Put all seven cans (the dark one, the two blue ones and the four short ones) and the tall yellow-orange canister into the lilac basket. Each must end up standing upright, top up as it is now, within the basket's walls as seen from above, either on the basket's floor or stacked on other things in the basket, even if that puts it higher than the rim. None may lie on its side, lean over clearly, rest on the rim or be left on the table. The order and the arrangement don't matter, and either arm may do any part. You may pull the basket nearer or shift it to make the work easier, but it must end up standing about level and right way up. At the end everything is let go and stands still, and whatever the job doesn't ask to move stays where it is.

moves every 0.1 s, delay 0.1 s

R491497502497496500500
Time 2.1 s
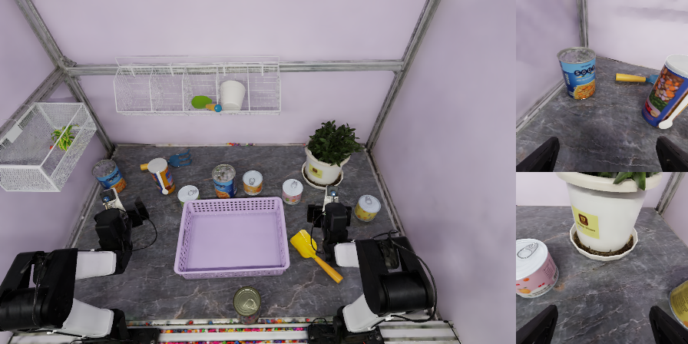C550 R558703380513541590599493489090 L387694374468528591594496534089

R482495505494491501500
R470489510490486501500
R459480517488481501500
R466482513490485501500
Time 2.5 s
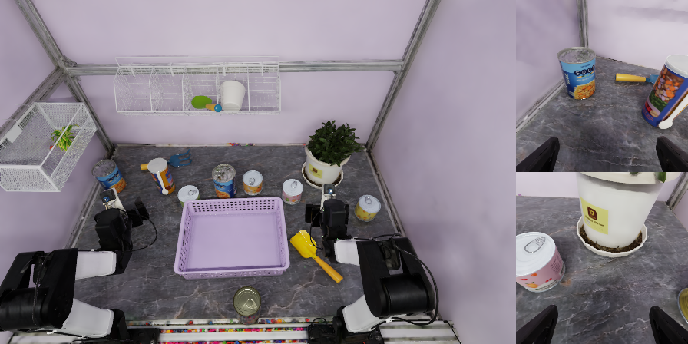C550 R554703382506548588600493497090 L387694374468528591594496534089

R466489509487484500500
R465495505484483499500
R469494505486485499500
R465493509486484498500
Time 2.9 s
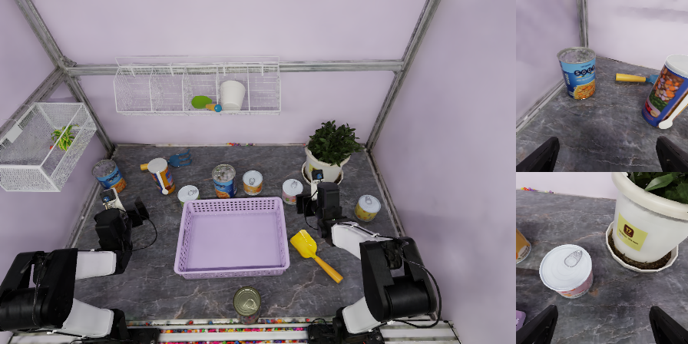C550 R544697388493555583599494513090 L387694374468528591594496534089

R463499507484483497500
R469502504485485497500
R467498505486484497500
R465498505484482496500
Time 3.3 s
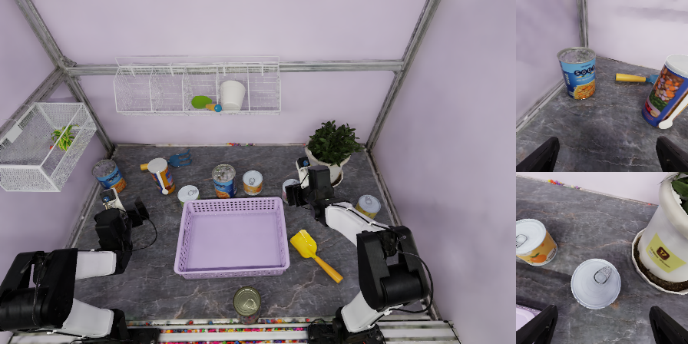C550 R534694392482564575596494528090 L387694374468528591594496534089

R470499504487486497500
R467498503486484496500
R466500500484482495500
R459498507483480493500
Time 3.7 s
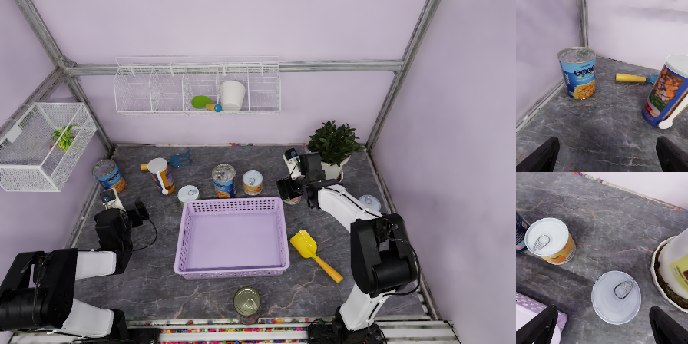C550 R525692397475572564591495541090 L387694374468528591594496534089

R457498507483479493500
R458502504483480492500
R461507502483481491500
R472510496485485493500
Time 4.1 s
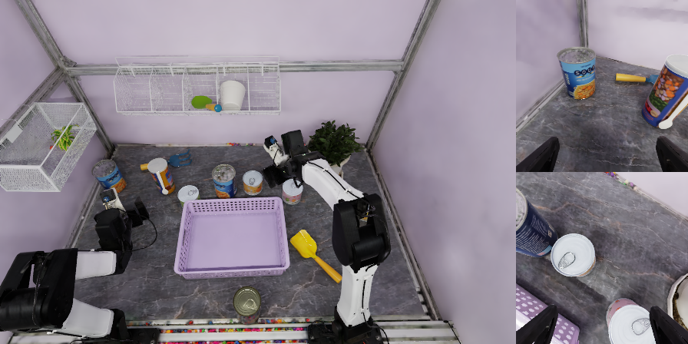C550 R512689405469580551581495558090 L387694374468528591594496534089

R477513494487488493500
R481514493488490494500
R480512498490491495500
R484510496492492496500
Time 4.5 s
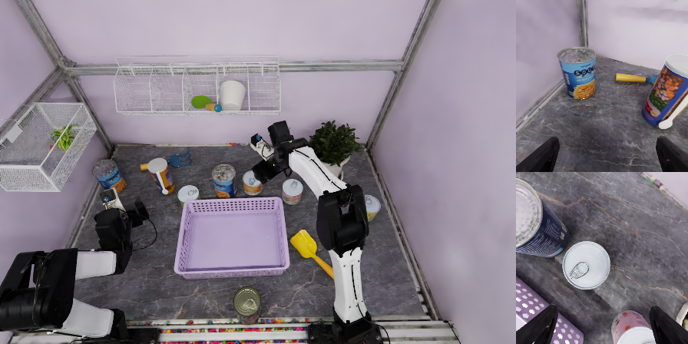C550 R503691408469586540573495568090 L387694374468528591594496534089

R489511493493494497500
R492511493494496498500
R492510495495497499500
R491510497496497500500
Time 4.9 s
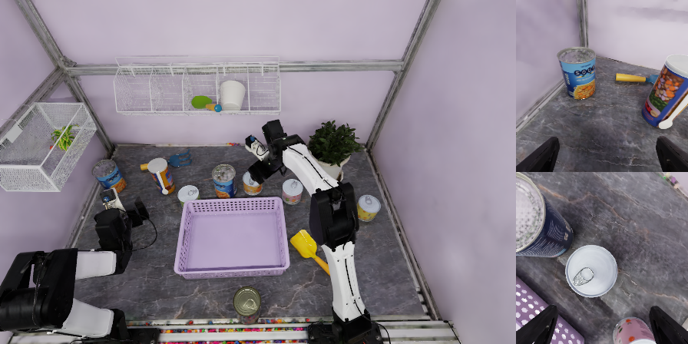C550 R501694409469588536571496570090 L387694374468528591594496534089

R490510497496497500500
R490509498497497500500
R489508499497497500500
R491506497497497500500
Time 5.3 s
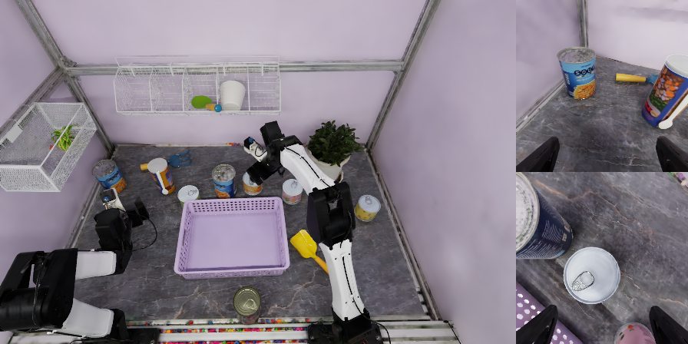C550 R500697409470589534570497571090 L387694374468528591594496534089

R492503497497497500500
R494502495497498500500
R494501495498498500500
R495502494497498500500
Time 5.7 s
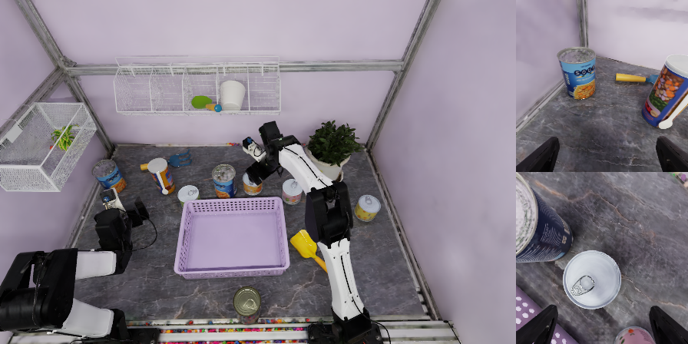C550 R499697410470589534570497571090 L387694374468528591594496534089

R495502494497498500500
R495502495498498500500
R497502496
R499501498
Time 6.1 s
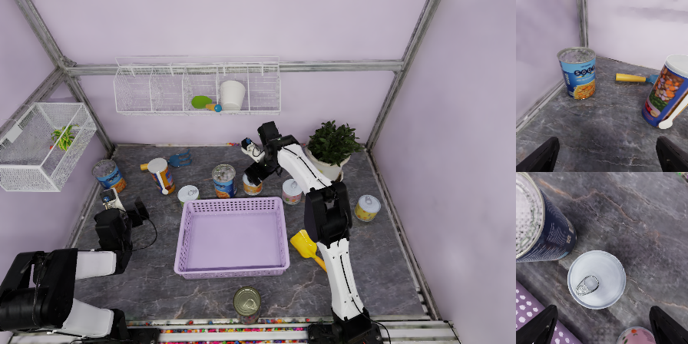C550 R498698409469589532569498573090 L387694374468528591594496534089

hold
hold
hold
hold
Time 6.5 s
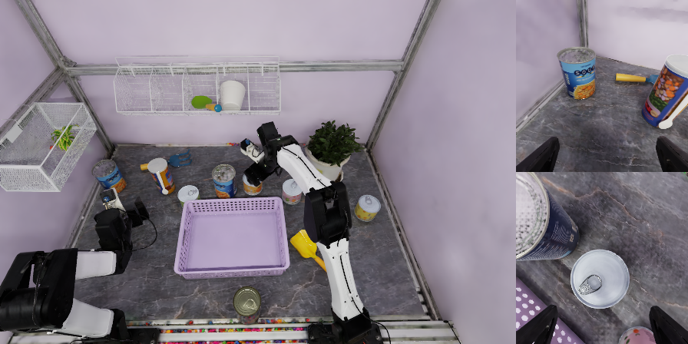C550 R498698408469590531568498573090 L387694374468528591594496534089

hold
R496508502
R492516504
R489523507
R489525508500500501500
R491522508
R493514508
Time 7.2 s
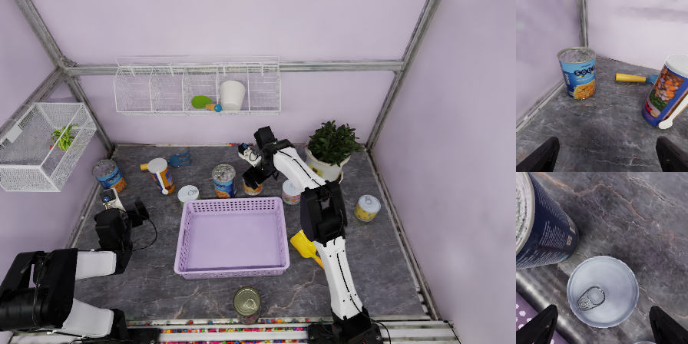C550 R495706409469591529567499574090 L387694374468528591594496534089

R493508508
R493505507502501502500
R492506507
R492506506
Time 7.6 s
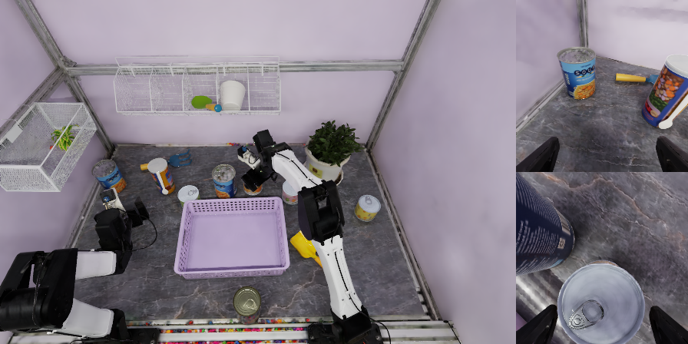C550 R495709411469591529567499574090 L387694374468528591594496534089

R492505506
R492504506502502502500
R494502506502502501500
R495500505
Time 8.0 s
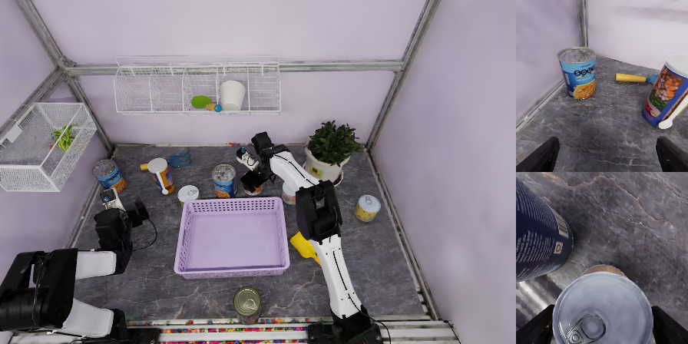C550 R493712411469591529567499574090 L387694374468528591594496534089

R496498505
R497496504
R497496504
R498497504
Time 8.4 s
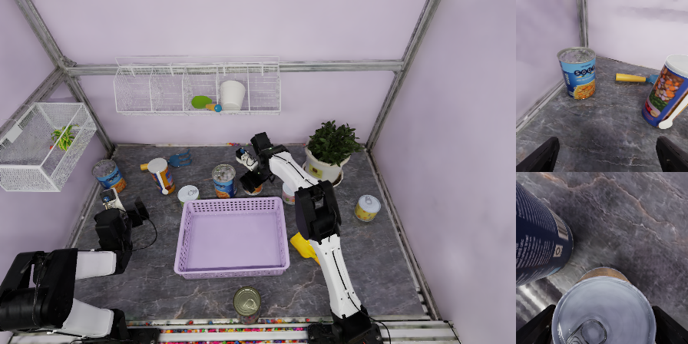C550 R493712411469590529567499574090 L387694374468528591594496534089

R498497504
R499498503
R500500502
hold
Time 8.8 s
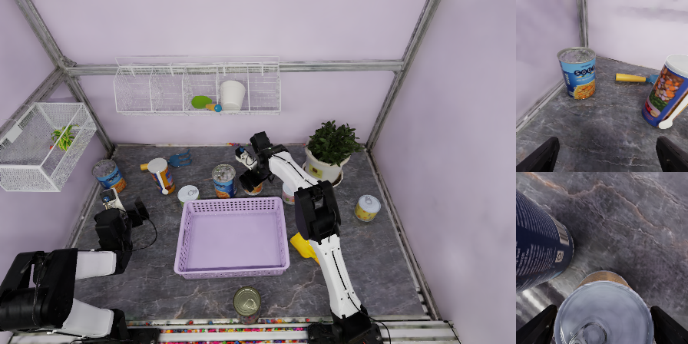C550 R492711412468590531568499573090 L387694374468528591594496534089

hold
hold
R501502499
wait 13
R500501499500500500495 L495499502498494499500
R501501499500500500495 L489499503496489498500
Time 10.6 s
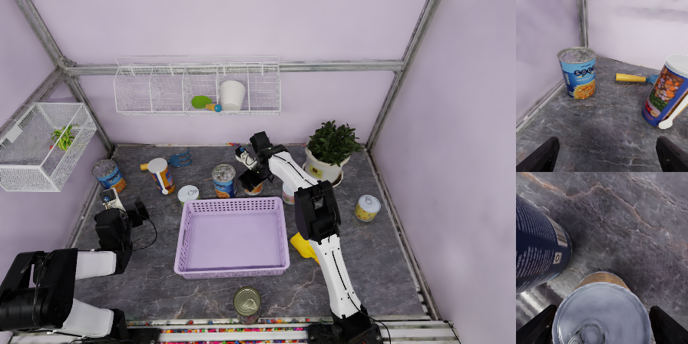C550 R492711413469590531569498573089 L386694374468529590594496534089

R500500500500500500492 L484495510494483498500
R499497502501500501492 L482492515493480497500
R498480504503500502492 L482494518492479497500
R498466506505501503492 L482502515490479496500
